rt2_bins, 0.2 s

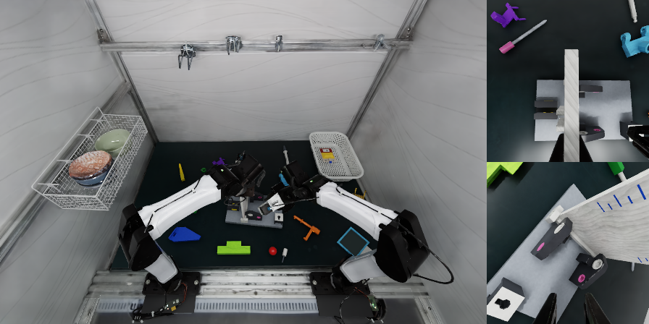R 258 -58 146, 17 56 -81, 73 48 48, 23. L 288 47 215, 54 -11 -84, -12 -99 6, 8. Camera -134 37 862, 65 1 -76, 0 -100 -1

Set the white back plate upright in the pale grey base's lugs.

0 128 128 128 128 128 128 194 128 126 128 131 127 128 255
